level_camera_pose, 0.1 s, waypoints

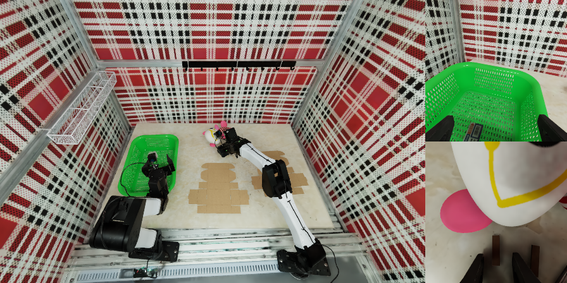R 68 841 667, -37 79 49, 79 0 61, 28. L -253 702 493, -29 10 95, 95 -8 29, 87. Camera 855, 1 75 66, 100 -2 0
R517710417463579549579500561028 L437675373471510595595492529087

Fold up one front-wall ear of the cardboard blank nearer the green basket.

R519694415462578549580500560028 L441676367469529590594499533087
